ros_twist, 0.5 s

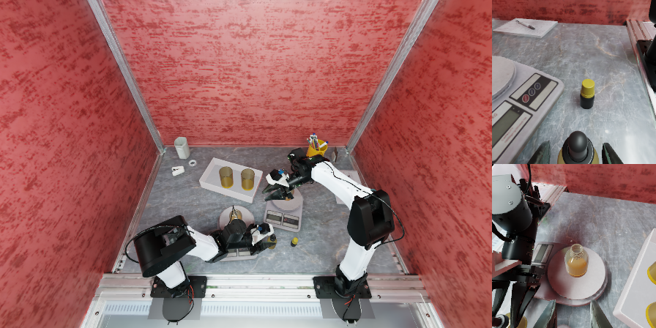R 278 -25 205, -27 86 -43, 95 30 1, 26. L 156 -45 78, 19 -92 -34, -98 -20 -2, 40. Camera -129 55 872, 65 0 -76, 0 -100 0

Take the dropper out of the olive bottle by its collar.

right_twist: {linear: {x: 0.000, y: 0.000, z: -0.001}, angular: {x: 0.00, y: 0.00, z: 0.00}}
right_gripper: {position: 0.025}
left_twist: {linear: {x: 0.000, y: 0.000, z: -0.001}, angular: {x: 0.00, y: 0.00, z: 0.00}}
left_gripper: {position: 0.040}
